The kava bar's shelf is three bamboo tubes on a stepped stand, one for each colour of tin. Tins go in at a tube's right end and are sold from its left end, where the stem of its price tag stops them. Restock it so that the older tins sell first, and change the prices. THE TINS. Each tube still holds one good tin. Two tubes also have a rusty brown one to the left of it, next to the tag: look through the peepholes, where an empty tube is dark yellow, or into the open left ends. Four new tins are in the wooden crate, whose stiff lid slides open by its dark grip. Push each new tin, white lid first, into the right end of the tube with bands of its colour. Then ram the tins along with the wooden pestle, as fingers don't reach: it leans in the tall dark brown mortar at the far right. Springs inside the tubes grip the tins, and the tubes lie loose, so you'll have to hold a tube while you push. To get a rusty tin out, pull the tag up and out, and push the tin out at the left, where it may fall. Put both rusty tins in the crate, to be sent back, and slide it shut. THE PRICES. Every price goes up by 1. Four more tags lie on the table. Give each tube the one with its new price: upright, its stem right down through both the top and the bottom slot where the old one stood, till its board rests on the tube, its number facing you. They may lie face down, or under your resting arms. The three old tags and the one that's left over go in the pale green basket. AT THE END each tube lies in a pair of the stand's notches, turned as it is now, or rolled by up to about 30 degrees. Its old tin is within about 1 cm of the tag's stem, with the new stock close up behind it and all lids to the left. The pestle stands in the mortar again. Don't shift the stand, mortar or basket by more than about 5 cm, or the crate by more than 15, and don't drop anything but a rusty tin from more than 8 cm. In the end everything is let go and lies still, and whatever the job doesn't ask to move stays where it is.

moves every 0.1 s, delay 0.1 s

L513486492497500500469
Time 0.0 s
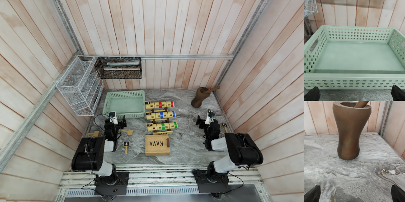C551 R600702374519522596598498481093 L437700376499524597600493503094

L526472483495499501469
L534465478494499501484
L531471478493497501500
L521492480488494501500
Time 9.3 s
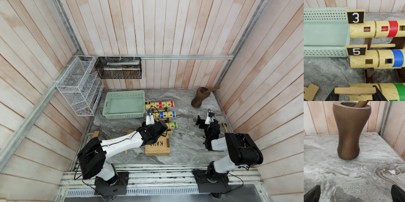C551 R600702374519522596598498481093 L495685357491553585600502509043

L501495499
hold
hold
hold
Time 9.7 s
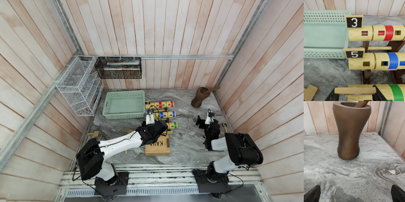C551 R600702374519522596598498481093 L496682357493552585600500509043

hold
L493484511498500500490
L486466521496501501490
L478455534492504500490
L472454541488507501490
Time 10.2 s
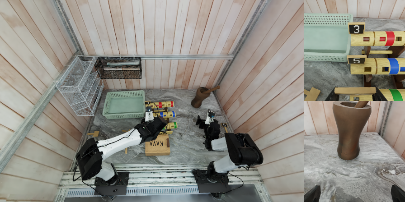C551 R600702374519522596598498481093 L493676361491552585599499511043

L473473537485510502490
L479491532484513504490
L485508530483514505490
L495518521484513505490
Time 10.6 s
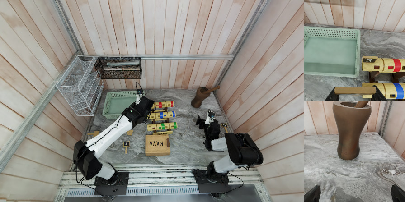C551 R600702374519522596598498481093 L481661376493559580599499510043

L495517523486512503490
L492512526488512501490
L486508535488511500490
L490508528491509499490
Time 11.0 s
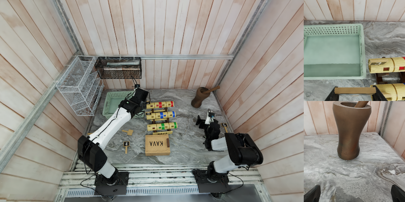C551 R600702374519522596598498481093 L475662385495568573600502505043

L492513527490510499490
L492518527489511499490
L487518535489511499490
L489517528491509499490
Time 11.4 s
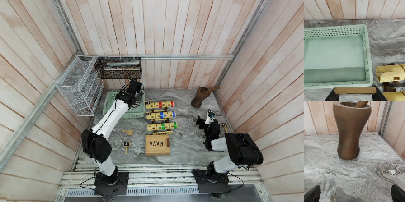C551 R600702374519522596598498481093 L470663393497573568600503501043

L492523524490510499490
L494528523489510498490
L491532529489511498490
L491529523491508498490
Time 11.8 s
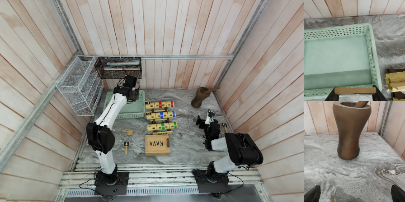C551 R600702374519522596598498481093 L465669403500579561600503496043

L493534519491508498490
L497536517491509497490
L496540521491509497490
L495535517492507497490
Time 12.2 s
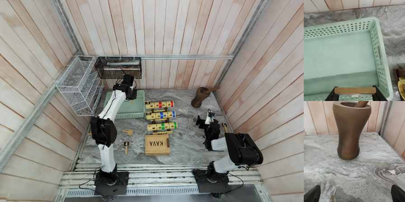C551 R600702374519522596598498481093 L462677407502584555600503492043

L496540513490506498490
L499541511489506498490
L499544513488506498490
L498552509484505498490
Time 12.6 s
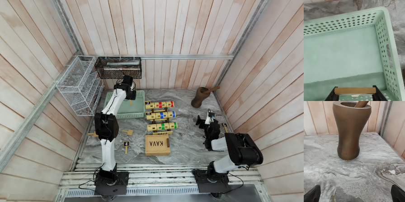C551 R600702374519522596598498481093 L459687412502588547599503489043

L498554503482504498490
L499550498482503498490
L500537495485503498490
L501531494487503498490
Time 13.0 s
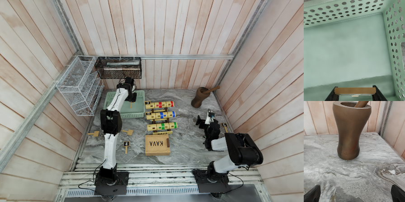C551 R600702374519522596598498481093 L458701415501594534599504487043

L500528494488502497490
L500530494488502497490
L500531494488502497490
L500530493488501497490
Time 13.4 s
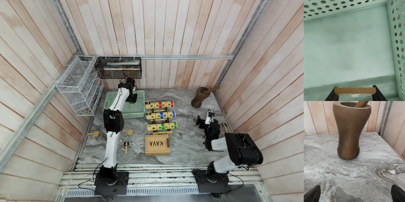C551 R600702374519522596598498481093 L459706415500596527599504486043

L499527493489501497490
L499524493490501497490
L499524493491501497490
L499524493491501497490
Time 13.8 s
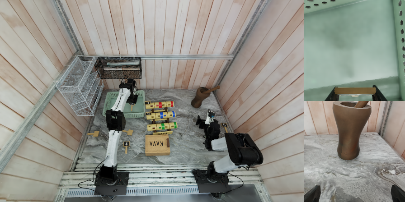C551 R600702374519522596598498481093 L459709415499597523599504486043

L499523493491501497490
L499520494492501497490
L499518493493501497490
L499517491493501497490
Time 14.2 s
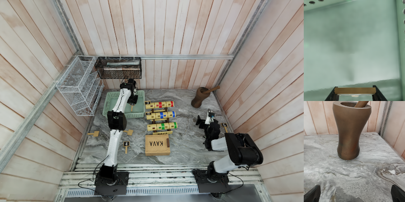C551 R600702374519522596598498481093 L459711415499598520599504486043

L499516493494501496490
L499515494494501496490
L500509497497501496490
L500507498498501498490
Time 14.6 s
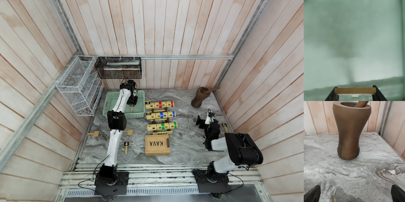C551 R600702374519522596598498481093 L458713413501599516599502485043

L502507498
L503499501
L502497503
L501497503
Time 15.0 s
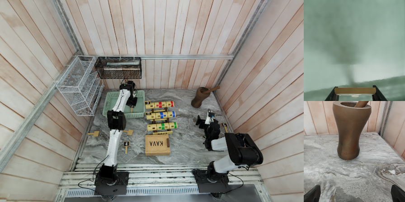C551 R600702374519522596598498481093 L458716412502599513599500485043

L501497502
L501497501
L501497501
L501497501
L500497501
L500497501
L500497501
L500498501
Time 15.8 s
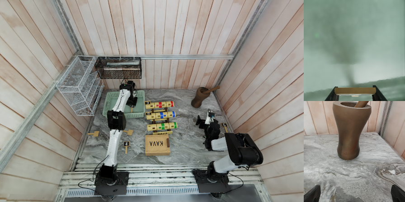C551 R600702374519522596598498481093 L458716413502599514599500485043

hold
hold
L500501499499499500520
L500501499499499500520
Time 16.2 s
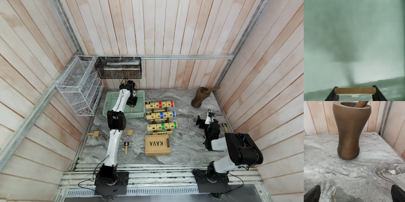C551 R600702374519522596598498481093 L458715413502599515599500485045

L500502498499499500514
L499510495496500500500
L499512494496500500500
L500505498
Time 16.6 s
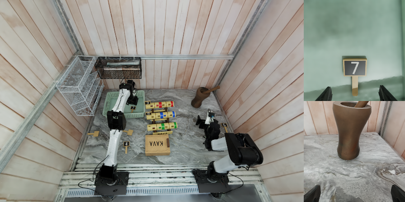C551 R600702374519522596598498481093 L458714413502599515599500485062

L500484500507500499500
L501456504517500497500
L503430506526500496500
L505425520529500496500
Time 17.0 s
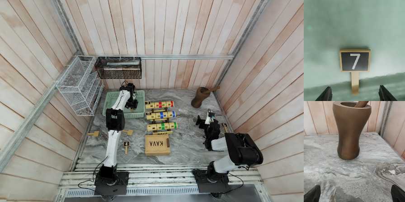C551 R600702374519522596598498481093 L457717407501599511599500485062

L506420524533500495500
L510429513530498496500
L514433497527497497500
L525428488528495497500
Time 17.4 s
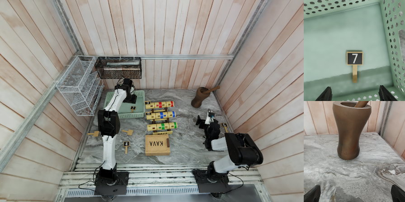C551 R600702374519522596598498481093 L458698409505594535599500485062

L531424482530493497500
L532437478528492497500
L528453479525491498500
L523466481522490498500
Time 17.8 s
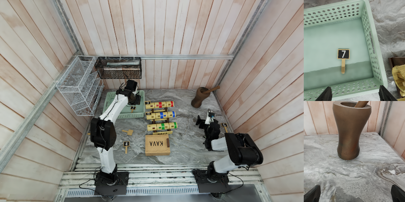C551 R600702374519522596598498481093 L469683398505585553599502487062

L521475481520490498500
L522476479521490497500
L523474478522490497500
L523474478522489496500
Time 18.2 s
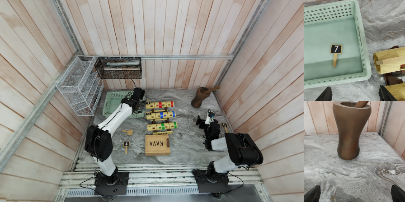C551 R600702374519522596598498481093 L478682387502579562600504492062

L522475479522489496500
L520479478522488495500
L519486478521488495500
L518490478521488495500
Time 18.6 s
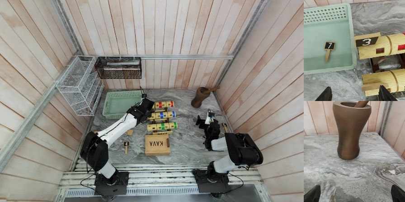C551 R600702374519522596598498481093 L487682376499570572600505496062

L518492479521488494500
L512499492520488494500
L507502504518489494500
L501498511515490494500
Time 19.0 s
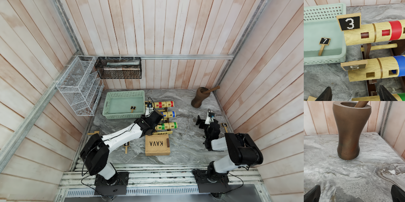C551 R600702374519522596598498481093 L494686367496561579600505501062

L498499517511492495500
L496501519509494496500
L496499516507495497500
L495502516506496498500
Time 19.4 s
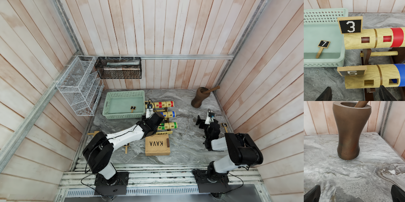C551 R600702374519522596598498481093 L495689370494555583600501506062

L495502515505497499500
L495503514505497499500
L496501511504498500500
L497501510504499500500
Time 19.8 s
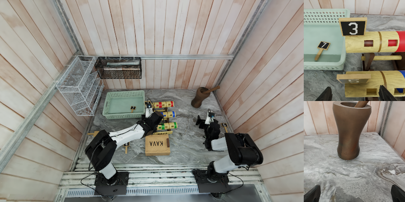C551 R600702374519522596598498481093 L494691374493554584600500509062

L497501510504499500500
L497503511503499500500
L497504511503499500500
L498503510
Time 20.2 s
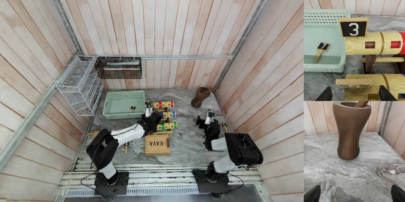C551 R600702374519522596598498481093 L494692375492553584600501509062

L498500508503499499500
L498499506503499499500
L498498505
L498498504
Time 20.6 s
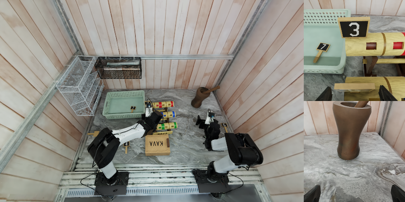C551 R600702374519522596598498481093 L494693376492553584600501509062

L498499504
L498499504
L498499504
L499499503
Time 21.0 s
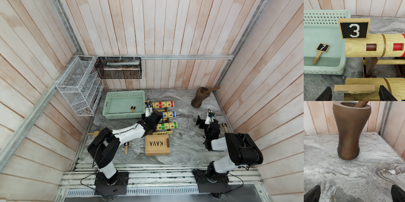C551 R600702374519522596598498481093 L494693377492552585600500509062

L499499501
hold
hold
hold
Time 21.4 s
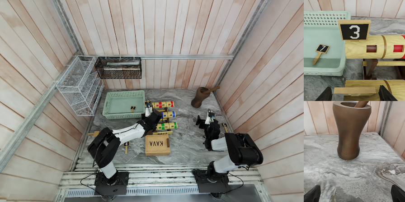C551 R600702374519522596598498481093 L494693377492551585600499509062

hold
L499499500500500500470
L499499500500500500470
L499499500500500500485
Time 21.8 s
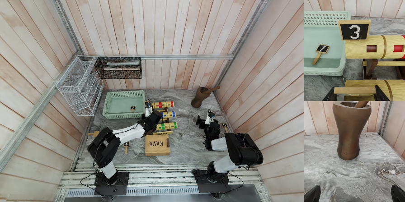C551 R600702374519522596598498481093 L494693377492551585600500509046

L499499500500500500490
L499499500500500500490
L499499500500500500490
L501491499
L501484497
L501475497
L501467497
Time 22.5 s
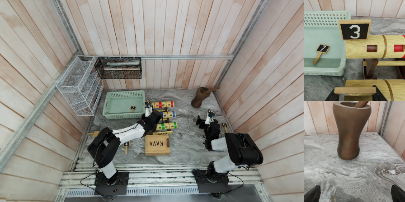C551 R600702374519522596598498481093 L494693377492552585600500509043

L502459497
L502456497
L501457497
L500459496
